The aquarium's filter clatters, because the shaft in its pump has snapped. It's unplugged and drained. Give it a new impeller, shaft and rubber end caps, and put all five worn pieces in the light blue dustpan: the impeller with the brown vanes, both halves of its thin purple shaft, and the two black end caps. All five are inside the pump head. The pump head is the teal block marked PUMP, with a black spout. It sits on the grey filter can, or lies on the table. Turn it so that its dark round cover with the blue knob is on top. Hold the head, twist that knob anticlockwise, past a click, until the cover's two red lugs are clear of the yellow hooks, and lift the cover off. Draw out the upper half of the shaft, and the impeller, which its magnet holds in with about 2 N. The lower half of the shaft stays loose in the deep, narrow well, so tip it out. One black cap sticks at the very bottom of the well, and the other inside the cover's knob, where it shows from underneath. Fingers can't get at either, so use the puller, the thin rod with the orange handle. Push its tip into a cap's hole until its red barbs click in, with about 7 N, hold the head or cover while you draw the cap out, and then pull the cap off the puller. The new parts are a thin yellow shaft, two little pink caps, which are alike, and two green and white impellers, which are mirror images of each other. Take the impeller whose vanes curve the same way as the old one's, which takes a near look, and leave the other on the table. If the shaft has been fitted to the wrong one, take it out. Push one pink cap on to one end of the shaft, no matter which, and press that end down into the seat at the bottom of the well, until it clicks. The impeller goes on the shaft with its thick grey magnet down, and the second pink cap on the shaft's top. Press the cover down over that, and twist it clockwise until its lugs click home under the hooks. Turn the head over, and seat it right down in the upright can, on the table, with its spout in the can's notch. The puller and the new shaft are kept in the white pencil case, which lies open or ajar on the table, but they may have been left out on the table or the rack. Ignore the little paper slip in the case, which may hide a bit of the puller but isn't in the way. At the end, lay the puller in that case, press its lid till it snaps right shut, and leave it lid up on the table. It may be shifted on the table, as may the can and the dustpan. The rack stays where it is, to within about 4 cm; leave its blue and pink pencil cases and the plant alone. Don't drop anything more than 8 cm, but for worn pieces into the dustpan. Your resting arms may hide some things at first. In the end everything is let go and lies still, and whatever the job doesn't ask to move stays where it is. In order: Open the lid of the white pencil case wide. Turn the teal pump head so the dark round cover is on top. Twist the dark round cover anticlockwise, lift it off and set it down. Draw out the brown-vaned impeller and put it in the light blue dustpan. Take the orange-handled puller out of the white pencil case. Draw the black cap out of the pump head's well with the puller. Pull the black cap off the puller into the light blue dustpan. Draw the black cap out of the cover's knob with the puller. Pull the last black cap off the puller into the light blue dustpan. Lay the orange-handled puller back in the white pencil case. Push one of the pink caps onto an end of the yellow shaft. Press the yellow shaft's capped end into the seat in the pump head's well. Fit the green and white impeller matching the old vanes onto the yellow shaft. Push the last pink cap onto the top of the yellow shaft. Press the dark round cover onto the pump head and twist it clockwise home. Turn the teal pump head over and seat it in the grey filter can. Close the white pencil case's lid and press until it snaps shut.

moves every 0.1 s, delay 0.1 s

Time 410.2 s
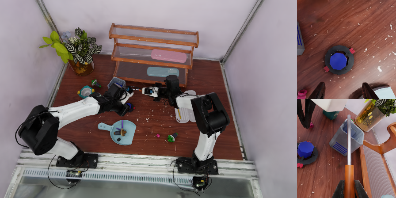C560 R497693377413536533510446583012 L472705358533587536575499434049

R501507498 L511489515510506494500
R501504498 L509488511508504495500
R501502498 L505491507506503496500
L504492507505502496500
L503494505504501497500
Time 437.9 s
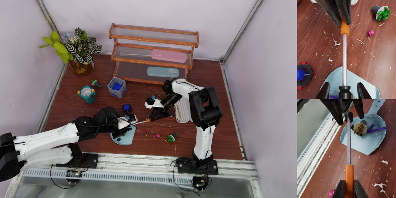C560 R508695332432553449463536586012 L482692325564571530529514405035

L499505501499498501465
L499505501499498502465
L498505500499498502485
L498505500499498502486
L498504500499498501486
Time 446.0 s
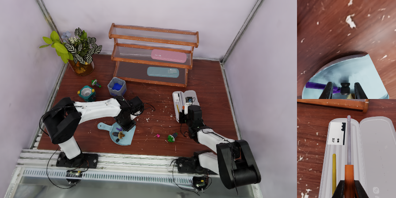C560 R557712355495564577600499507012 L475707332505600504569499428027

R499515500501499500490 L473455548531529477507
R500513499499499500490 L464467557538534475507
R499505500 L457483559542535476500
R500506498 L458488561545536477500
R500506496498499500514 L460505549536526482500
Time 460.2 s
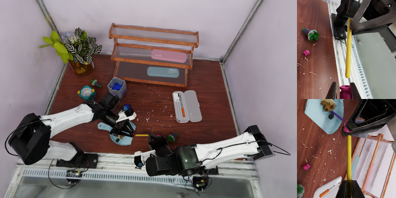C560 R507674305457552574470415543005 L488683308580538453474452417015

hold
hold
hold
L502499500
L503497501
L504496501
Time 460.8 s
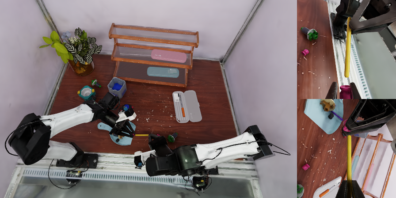C560 R507674305457552574470415543005 L488683308579538452473451417015

L505496501
L503498501
L502499501
L501499503
L501499503
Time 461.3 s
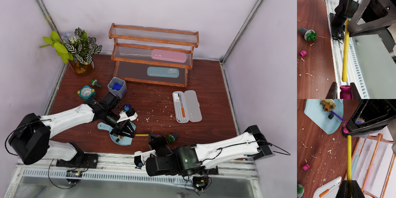C560 R507674305457552574470415543005 L489682307579537451474449418015

L501499503
L501499503
L501499503
L501499502
hold
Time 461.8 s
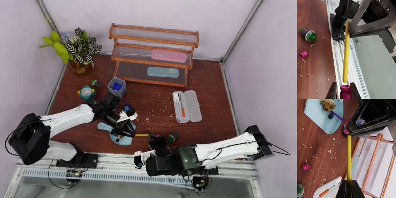C560 R507674305457552574470415543005 L490682308579537452473450417015

hold
hold
hold
R501500500
L501501500
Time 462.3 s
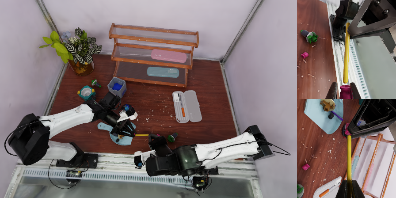C560 R507674305457552574470415543005 L490682308580537453473451417015

L502500500
L503499500499500500490
L505498501
L506498501
L507497501
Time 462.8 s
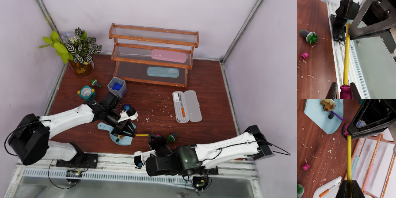C560 R507674305457552574470415543005 L491681308580537452473451417015

L508498502
L508498502
L508497501
R500500500 L507497500
R499500499499499501495 L506496500499501499490
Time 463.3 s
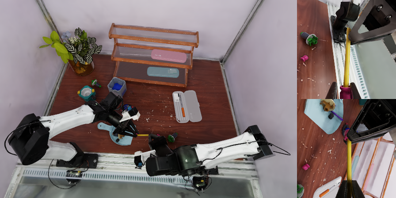C560 R507674305457552574470415543005 L493681308580538453474451417015

R496500497498499502495 L506494500500502497490
R493501495497498503495 L507491501501502495490
R491502494496498503495 L507490501502503494490
R490502493496498504495 L508488501502503493490
R491502494497498503495 L506490501502502494490
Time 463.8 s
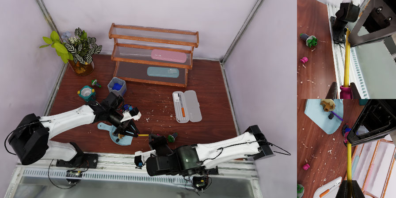C560 R507674305457552573471415543005 L494680308580538453474452417015

R493502496497498502495 L505491501501502495490
R496502498499499501495 L503495501500502497490
R499501500500500500495 L501499501500501499490
R500501500 L501500500
R501501501501500499495 L500501500499501500490
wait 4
L497502499
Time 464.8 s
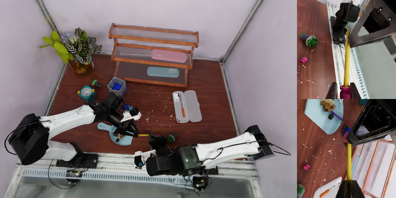C560 R507674305457552574471415543006 L494680308579538453474451417015

L493504498499502499490
L488505498
L484507497
L484507498497500501490
L487506499497499501490
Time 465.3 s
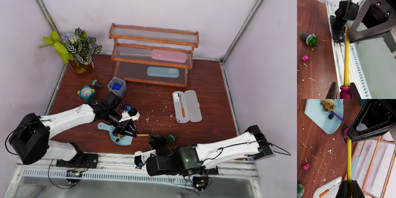C560 R507674305457552574470415543006 L491681308579538453472453416015

L491505497497500500490
L493504496496500500490
L495503496496500500490
L495503496496500500490
L496503496496500500490
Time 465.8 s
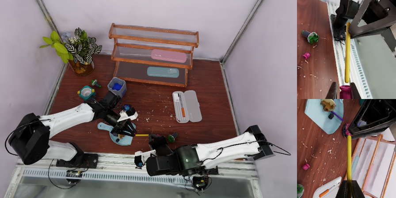C560 R507674305457552574470415543006 L490681309579538453473453416015

L496503496496500500490
L496504496497500500490
L497503497
L498502499
hold
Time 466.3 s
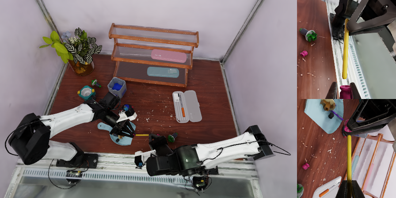C560 R507674305457552574470415543006 L489682308579537452473451417015

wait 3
L501500501
hold
L502500502
R501500500 L503499503
L505498503
L506496503
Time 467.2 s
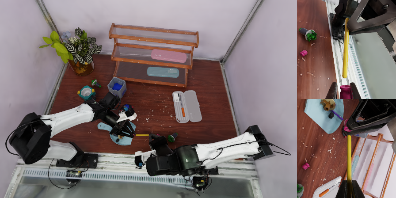C560 R507674305457552574470415543006 L489683308579537451473450418015

L508495503
L510494504
L511493504
L512493503
L513492503
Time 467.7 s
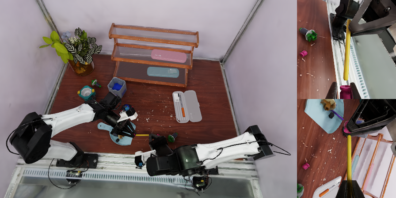C560 R507674305457552574470415543005 L490683308579537451473449418015

L513492504
L513492504503499499490
L512492505503499499490
R499500499 L511492504504499499490
R497500498499499501495 L510492504504500498490
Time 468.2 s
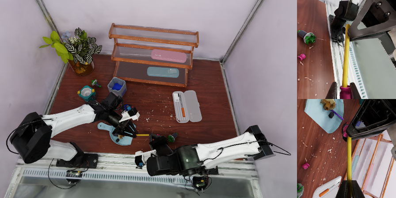C560 R508674305457552574470415543005 L492682307579536451473448419015

R495501497498499502495 L510489504505501496490
R492501495496498503495 L511486503506502495490
R490501494496498504495 L511485503506502494490
R489501493495497504495 L511484503506502494490
R492501494497498503495 L509488503505501496490
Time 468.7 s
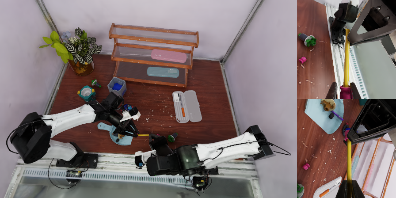C560 R507674305457552574470415543005 L493681308580535451472450418015

R494501495497498502495 L508489503504501497490
R497501498499499501495 L506493503503500499490
R500500500500500500495 L504496502502499501490
L504498502
R501500501 L503499502
L503498502
L503498502
L503499502
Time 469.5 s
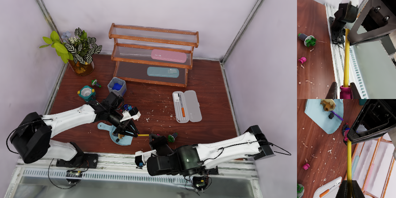C560 R508674305457552573471415543005 L493681308580535451472450418015

L503499502
L503498502
L503498502
L503498502
L503497502
L502497502
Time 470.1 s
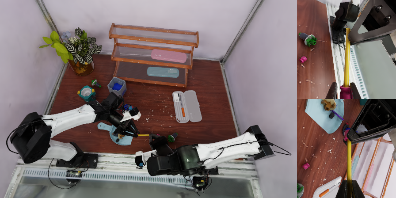C560 R508674305457552574469415543005 L493681308579537452473450418015

L502497502
L501497501
L501497501
R498499499 L501497501
R498499499 L501497501
R498500499 L501498501
L501498501
L501498501
L501498500
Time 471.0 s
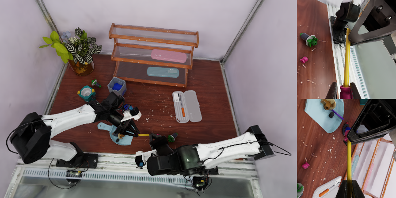C560 R508674305457552574470415543005 L494681308580537452474451417015

hold
hold
hold
hold
hold
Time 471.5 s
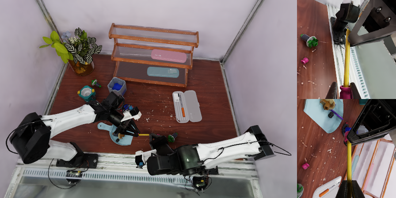C560 R508674306457552574471415543005 L494680308580537453473452417015

L495502499
L491504498499501501490
L486506498
L482507497
L483508499497500502490
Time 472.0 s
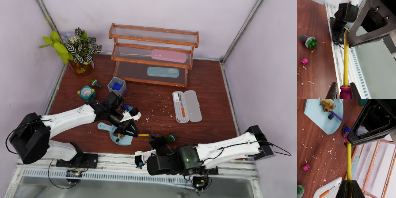C560 R507674305456552573471415543005 L493680308580537452471453416015

R503500500 L485508500497499502490
R503500500 L489507499497499502490
R503500500 L491506498497500501490
L493505496496500501490
L493505495496500502490
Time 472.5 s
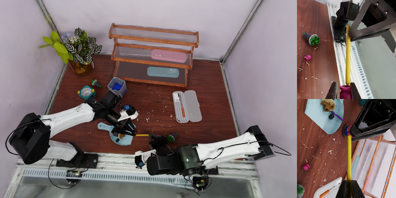C560 R508674305457553573470415543005 L491681309580538453472455415015

L493505495495500502490
L493505495495500502490
R500498501 L494505495496500502490
R499498501 L496505495496501502490
R499498501 L497504496497501501490
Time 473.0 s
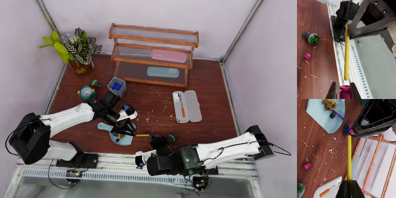C560 R508674305457553573469415543005 L489681309580537452472453416015

R499498501 L498504498
R499498501 L499503499
R499498501 L500503500
R499498501 L501502500
R499498501 L501502501
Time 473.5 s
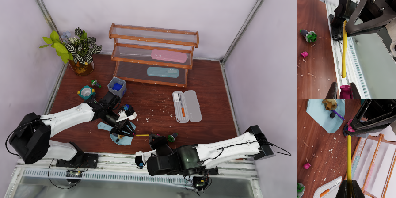C560 R508674305457553573469415543005 L489682308579537451472451417015

R499498501
R499498500
hold
hold
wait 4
R500501500 L501500500
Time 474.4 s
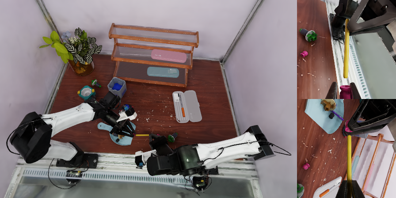C560 R508674305457552573470415543005 L489682308579537451472451418015

L502500500
R501501500 L503500500
L504500500
L505500500
R501502500 L506499500
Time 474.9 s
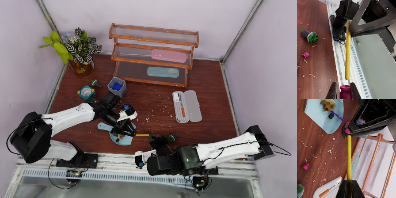C560 R508674305457552573470415543005 L490682309580536452472451417015

L508499499499500501490
L508498499
L508498499
R501502500 L508498500
R501502500 L509497500
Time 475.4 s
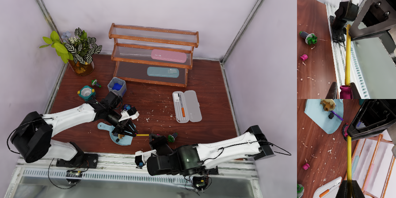C560 R508674305457552573470415543005 L492681308580535451472450418015

R501502500 L509497501
R501502500 L508498501
R500502499499499500495 L507497502
R498502498 L507497501503500500490
R495502496497498501495 L507494502504500498490
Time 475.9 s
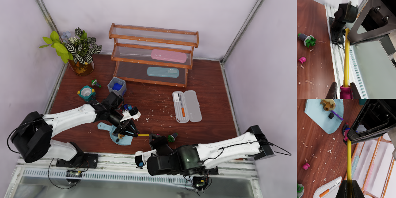C560 R508674305457552573471415543005 L493681308580535451472449419015

R492502494496498502495 L508492502505501497490
R491502493496497503495 L508491502505501496490
R490502492495497503495 L508489503505501496490
R492502494496497502495 L506491503505501497490
R494502495497498501495 L505493503504500498490
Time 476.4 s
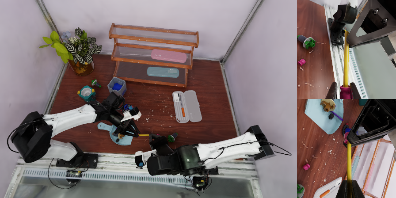C560 R508674305456552573471415543005 L494680307580534450471450419015

R497502497499499500495 L504496503503500500490
R500501499500499499495 L502500502502499502490
R500501500 L501501502502499502490
R501501500500500499495 L501502502502499503490
L501502502502499503490
L501502502502499503490
L501502502502499503490
L501502502502499503490
L501502502
L501501502
L501501502
hold
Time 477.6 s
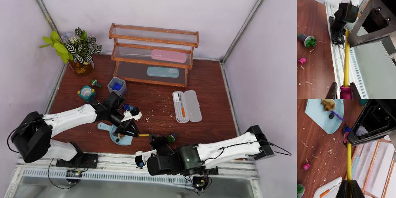C560 R508674305457552573470415543005 L494681308579537451473450418015

hold
hold
L497501500
L493502499501501499490
L488504499
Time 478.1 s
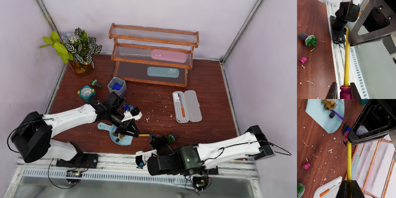C560 R508674305457553573470415543005 L494681308579538451473451417015

L484505498
L484505499
L487503499498500499490
L491502497497500499490
L494500496496501498490
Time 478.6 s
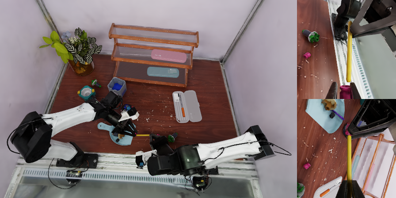C560 R508674305457553573470415543005 L490683309579539453473453416015

L495500495496501498490
L496500495496501498490
L496499495496500498490
L497499495496500498490
L497499495496500498490
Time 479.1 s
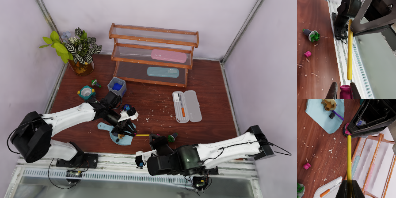C560 R508674305457553573470415543005 L490683309579539453473452416015

L499497497497501498490
L500496498
L500497499
L500498500
hold
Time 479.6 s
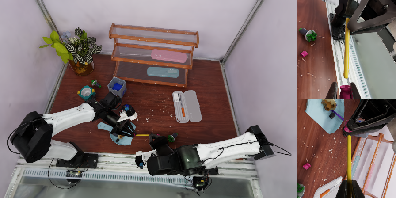C560 R508674305457553573470415543005 L489683308579536451472450418015

hold
hold
hold
hold
L501499501
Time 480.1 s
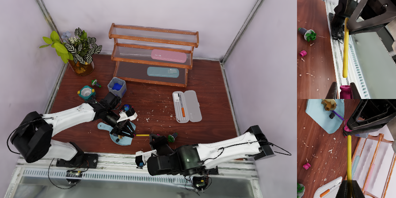C560 R508674305457553573470415543005 L489683308579536450472450418015

R500500500 L502498502
L503498502
R501500500 L504498502500499500490
L506499501
L507499501
L508499501
